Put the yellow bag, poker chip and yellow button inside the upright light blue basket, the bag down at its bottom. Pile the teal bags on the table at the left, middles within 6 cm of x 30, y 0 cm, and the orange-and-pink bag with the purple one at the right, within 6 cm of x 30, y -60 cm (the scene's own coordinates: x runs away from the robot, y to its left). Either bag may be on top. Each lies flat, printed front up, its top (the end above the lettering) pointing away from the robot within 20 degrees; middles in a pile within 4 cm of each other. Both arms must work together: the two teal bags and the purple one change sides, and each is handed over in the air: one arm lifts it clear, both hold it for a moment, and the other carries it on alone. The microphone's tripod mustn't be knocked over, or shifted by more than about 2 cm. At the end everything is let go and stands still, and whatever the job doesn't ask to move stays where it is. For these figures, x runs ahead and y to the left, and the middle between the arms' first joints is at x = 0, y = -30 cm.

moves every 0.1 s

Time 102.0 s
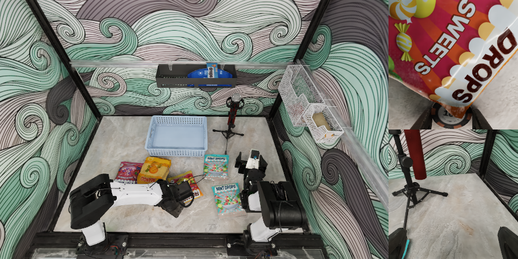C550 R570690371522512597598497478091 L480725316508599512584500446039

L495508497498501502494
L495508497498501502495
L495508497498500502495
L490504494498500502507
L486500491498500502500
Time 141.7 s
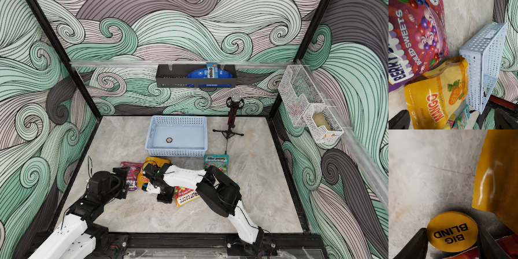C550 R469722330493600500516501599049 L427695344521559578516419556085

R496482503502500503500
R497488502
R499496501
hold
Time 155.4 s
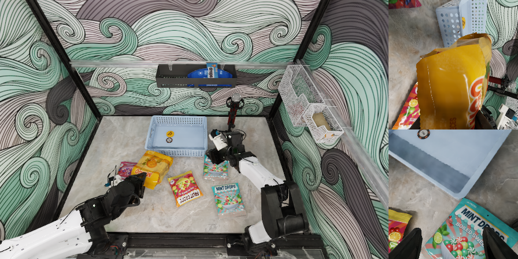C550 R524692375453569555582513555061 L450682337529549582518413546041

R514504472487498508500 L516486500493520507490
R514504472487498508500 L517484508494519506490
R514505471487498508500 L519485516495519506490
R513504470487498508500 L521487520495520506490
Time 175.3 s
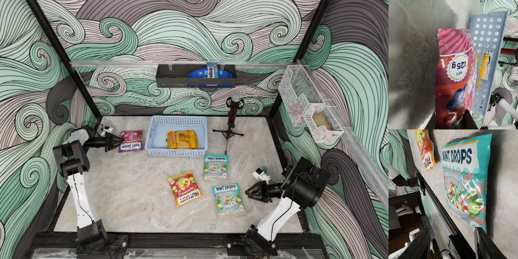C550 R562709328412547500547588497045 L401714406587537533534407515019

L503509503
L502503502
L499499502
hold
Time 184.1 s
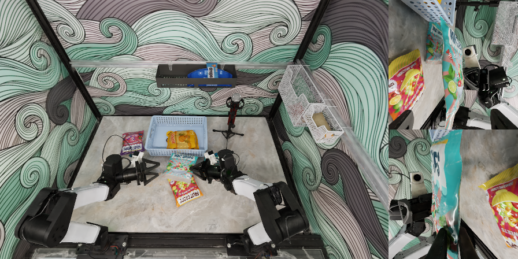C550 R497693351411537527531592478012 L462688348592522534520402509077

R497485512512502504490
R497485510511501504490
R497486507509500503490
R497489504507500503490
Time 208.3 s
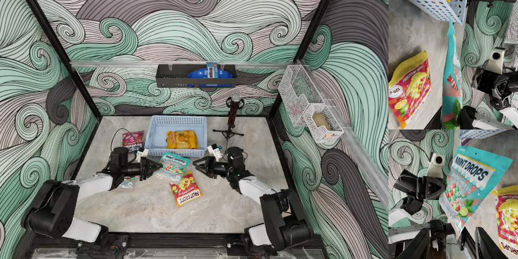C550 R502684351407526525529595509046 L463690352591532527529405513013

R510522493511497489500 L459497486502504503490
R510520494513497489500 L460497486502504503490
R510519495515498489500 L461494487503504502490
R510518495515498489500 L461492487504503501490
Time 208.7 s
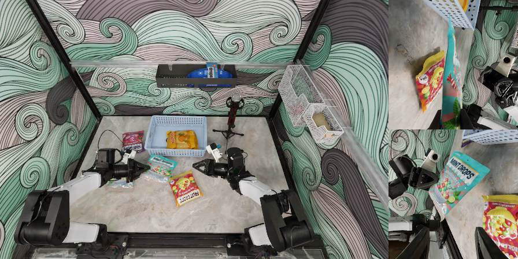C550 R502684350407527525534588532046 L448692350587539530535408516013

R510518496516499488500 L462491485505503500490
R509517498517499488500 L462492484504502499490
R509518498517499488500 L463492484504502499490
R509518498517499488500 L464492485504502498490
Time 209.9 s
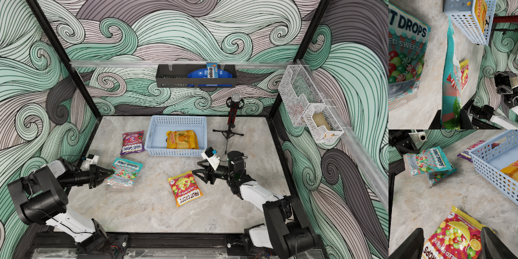C550 R502684349409527532539529587058 L407695347580544541541410517013

R508516499517499489500 L472510511503495494490
R508517499510501491500 L482506510502496494490
R508517499508501491500 L489509511501496492490
R508516499506502492500 L495510511501496492490
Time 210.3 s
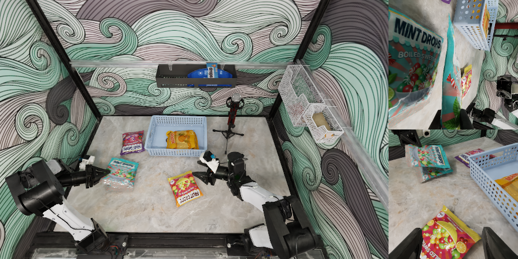C550 R502684349410527533536507593060 L401700350580543542540410517013

R508516499505502492500 L495512513501496491490
R508517498502503493500 L496509513502496491490
R508517498501503493507 L497505511502496492490
R508518498500503494507 L499503508503496492490
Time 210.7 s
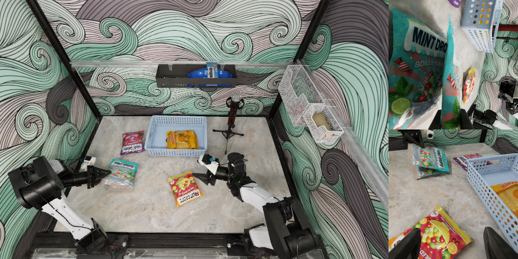C550 R502684349410526535534494594065 L400705352580542542539409518013

R508517499499503494500 L501502506502496492490
R508518499498503494500 L501503505502496492490
R508518499498503494500 L502504504501496493490
R508518498498503494500 L502505503501496493490
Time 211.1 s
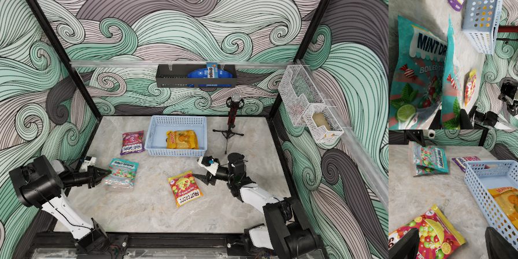C550 R502684349410525535532484593066 L399707353580541544538409516013

R508518498496504495500 L503505501500497493490
R508518498493504496500 L503504500499497492490
R508518499492505496500 L503503499499497493490
R508518499490505497500 L503502499499497493490
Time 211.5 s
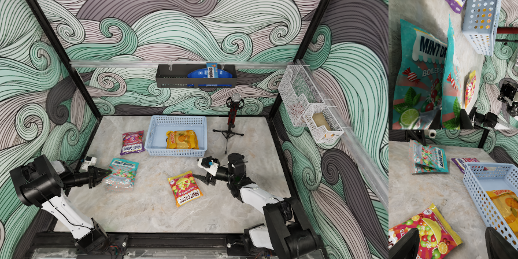C550 R502684349410525536531480593066 L399708353580540544537408516013

R508518499490505497500 L503501499499498494490
R507517499490505497500 L503501498499498494490
R506514499491504498500 L503501498499498494490
R504510499493503499500 L503500498499499496490
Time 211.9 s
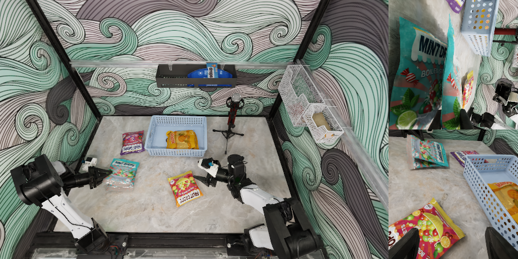C550 R504687349412529537533484593066 L400708353581537545533407517013

R503506499495501500500 L502499499
R501503499 L501498499
L500498499
hold
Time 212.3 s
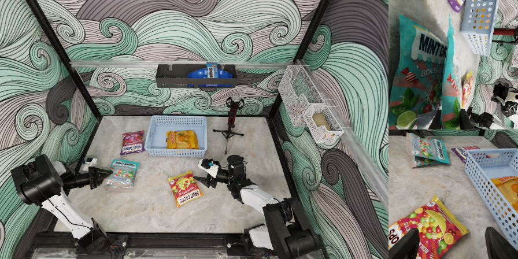C550 R504688348412531537534487593066 L400708353581537545533407517013

hold
hold
hold
hold
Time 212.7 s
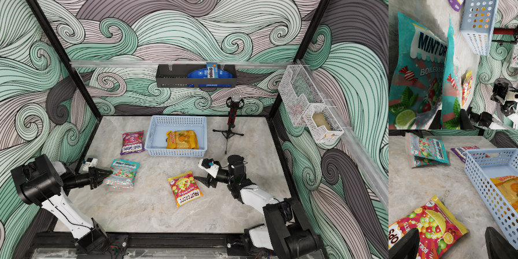C550 R504688348412531537535487593066 L401708353582537545532407517013

hold
hold
hold
R499499500504499499500 L499504501
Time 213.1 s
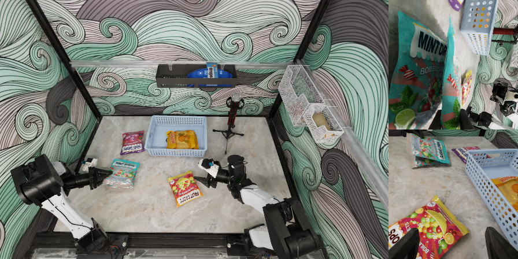C550 R504688348412531536534488593066 L400708353582536545532407518013

R500499501507499497500 L500509501
R500499501510498496500 L499509501500499500533
R500499501512498496500 L498509500501500501533
R500499501513498496500 L497507500501500502524
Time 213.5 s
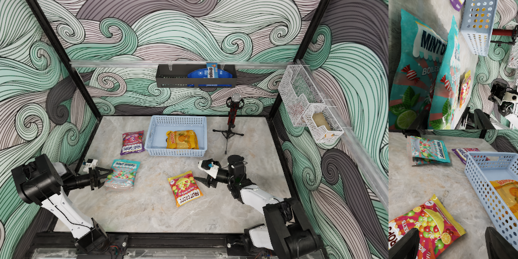C550 R504688348412530536532481593066 L401709353582535545530406519044

R500498501513498495500 L496507500
R500498501514498495500 L490507497
R500498501515498495500 L485507493
R500498501516498495500 L478504489
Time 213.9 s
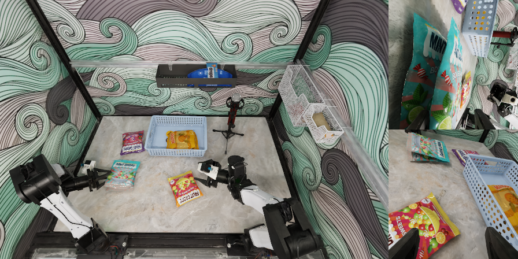C550 R504688348412530537528470591066 L397710352581533548528406518045

R500498501516498494500 L474499485500502503500
R500497502516498494500 L482488486496500506500
R500497502517498494500 L492478488492497509500
R500496502517498494500 L510471490491496511500
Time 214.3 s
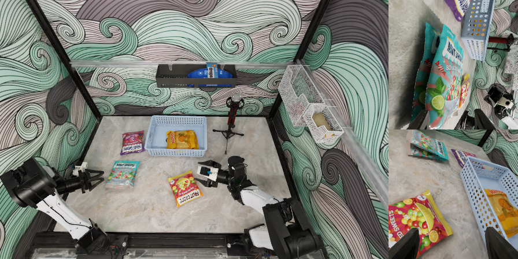C550 R504688348412529537523458588066 L392705349578535552529406520045

R500497501517498495500 L517467494492494513500
R500496501517498495500 L525476496492494512500
R500497501517498495500 L530487498492494510500
R500496501517498494506 L532495499492494509500
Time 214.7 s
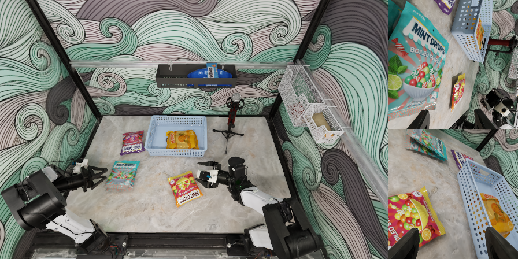C550 R504688348412528538518446582067 L402694346572543554535410526045

R500496501517498494506 L531498501493494509500
R500497501516498494500 L529499503495494509500
R500497500516498495500 L528500505496493509500
R499497500516498495500 L528502505497492508500
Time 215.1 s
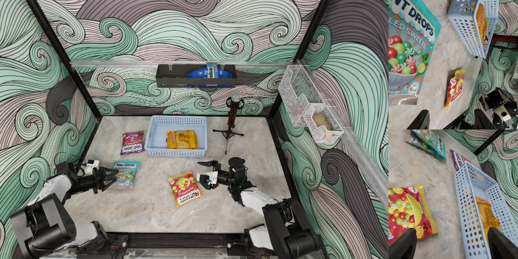C550 R504688347412527539513435575071 L416693343571548551537412531045

R499497500517498495500 L528502506498491508500
R499496501517498494500 L526502508500490508500
R499497501517498494500 L525500510501489507500
R499497500516498494505 L525500512503488506500
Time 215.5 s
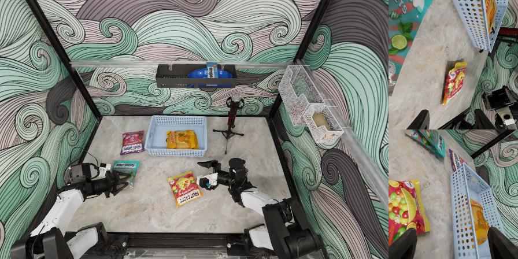C550 R505688347412526540508425566072 L430694339570552549540415535045

R499497500516498494505 L525498513504487505500
R499498499516498494500 L526497514506486504500
R498497499517498495500 L526494516508485503500
R498497499517498495500 L526492517510484502500
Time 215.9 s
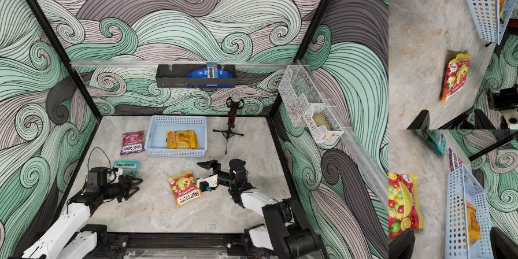C550 R505689347412525541502417556076 L444698334569556547542417537045

R498497500517498495500 L526490518511483500500
R498497500517498494500 L526487519513482497500
R498498500516498494500 L527484519514481495500
R498499499515498494500 L528482518515481493500
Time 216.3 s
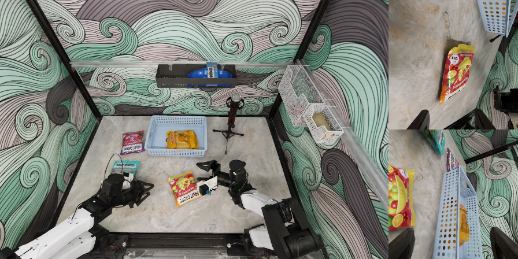C550 R505688347412524541497410544076 L456701330567557548544418537045

R498500499515498494500 L530479518515481491500
R498500499516498494500 L530478517515481488500
R498500500516498494500 L530479515514481487500
R499499500512498496500 L519474518514482487500
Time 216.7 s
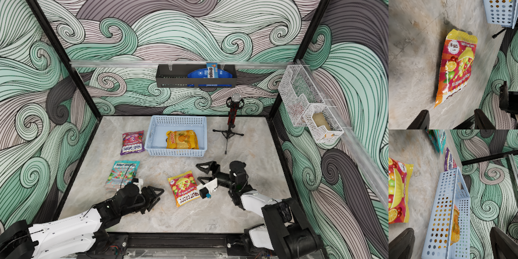C550 R505688346412522542491406532076 L467706326565557551544418536045

R499500500511498496500 L516475518513484487500
R498502500510499496500 L513477517512486488500
R499503499510499496500 L515486510509489490500
R499503499507499496500 L510483510509490490500
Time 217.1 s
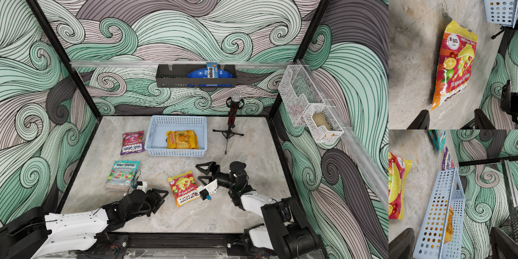C550 R505688346412521542488403523076 L471708325563555555542416536045

R499502500507499496500 L508481512509490490500
R498502500507499497500 L506482513509491491500
R498502500507499497500 L506486510508492493500
R498502500506499497500 L505487510507492493500
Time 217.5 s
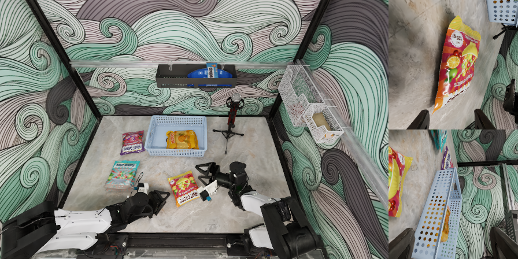C550 R505688346412521542485403517076 L472710324562555556542416536045

R499502499506499497500 L506485510507493493500
R499502499505499497500 L505485510507493493500
R498502499505499497500 L506486509507493493500
R498502499505500498500 L506486509507493493500
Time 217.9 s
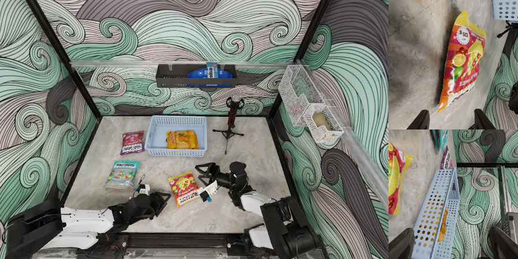C550 R505688346412521542483402513076 L473712323562557555543418536045

R499503499503500498500 L504484511507492492500
R499502499 L503481513508492492500
R498502500 L503479513508492491500
R498502500 L503479513508493492500
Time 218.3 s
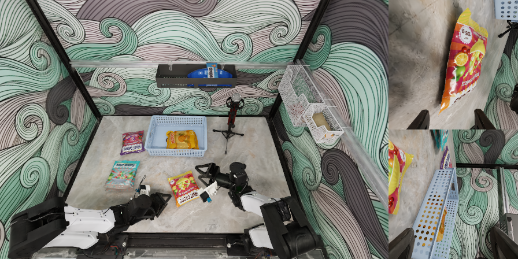C550 R504688346412521542482402511076 L473712323562556555543417536045

R499502500 L503480512507493492500
L503480512507493492500
L503482511507493493500
L502484509506495494500
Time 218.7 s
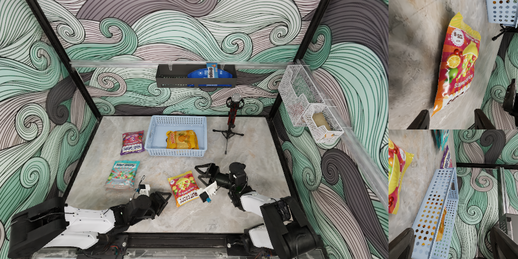C550 R504689346412521543482402510076 L474710325562552559539415535045

L501488507504496495500
L500492505503497497500
L501495503
L501497501
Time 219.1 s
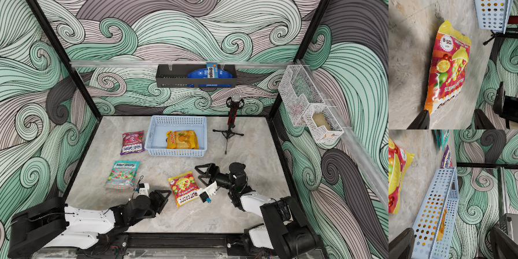C550 R504689346412521543482402510076 L474708327561548563535412533045

hold
hold
hold
L502510500499502500500
L502519501
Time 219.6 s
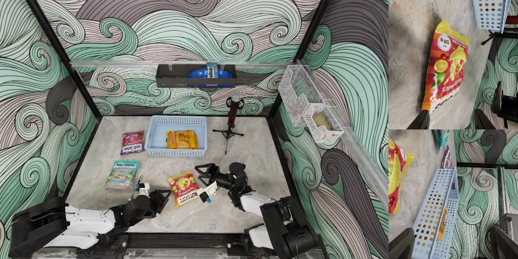C550 R504689346412521543482402511076 L474709327561548563535412533045

L503526502499503501500
L505524503500503500500
L509513507502503497500
L510507508503503495500
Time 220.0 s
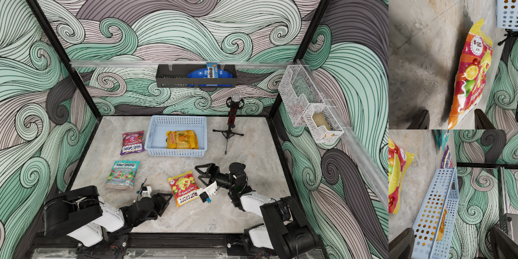C550 R504689346412521543482402511076 L474718327560552561538415535045

L511503509503503495500
L510503508502503497500
L510506508
L510508508
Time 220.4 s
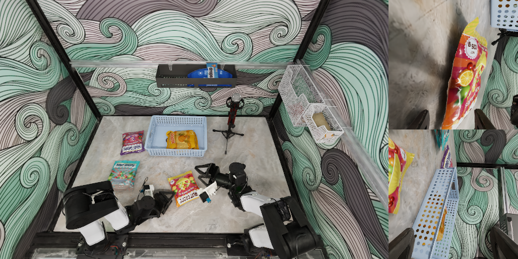C550 R504689346412521543482402511076 L477718329563547562534412533045

L513508511
L514509513500502503500
L515509515499502504500
L513509514499502504500
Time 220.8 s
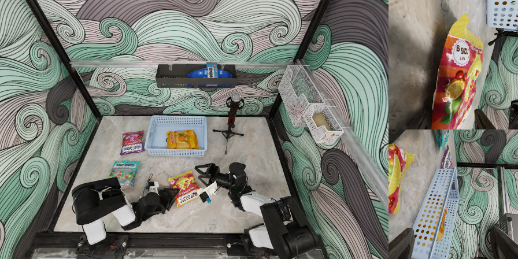C550 R504689346412521543482402511076 L483718334564546562532411532045

L508510509498502504500
L503510505499502504500
L498514500499502504460
L494517496499502504460
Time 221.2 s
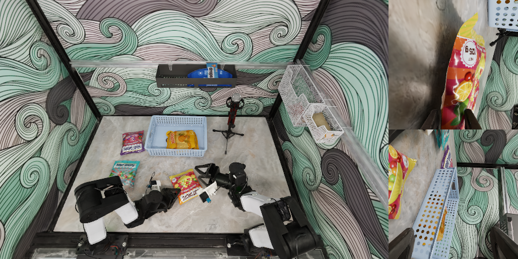C550 R504689346412521543482402511076 L484719335564546562533411532020

L494510497499501503475
L493506497498501504485
L494493497498501505485
L494480497498501505485
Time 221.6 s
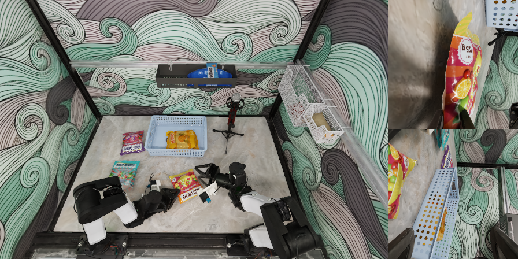C550 R504689346412521543481402511076 L484717335564546562533411532015

L495484498498501504490
L496494499498501504486
L497508499498501505486
L498508500498501504486
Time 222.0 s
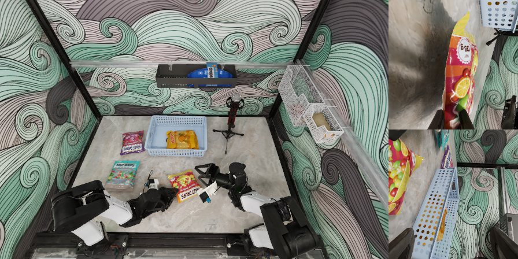C550 R504689346412521543481402511076 L482714334563549561535413533014

L501501502
L502499502
L503498503
L503497503
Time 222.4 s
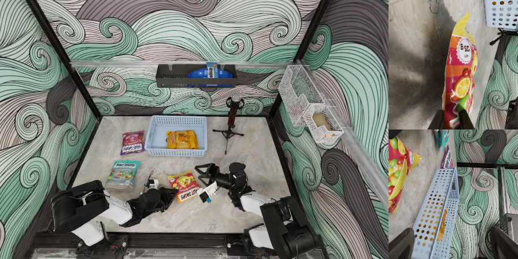C550 R504689346412521543481402511076 L482715333562550560537413534014

L503496503
L503497502
L502498501
hold
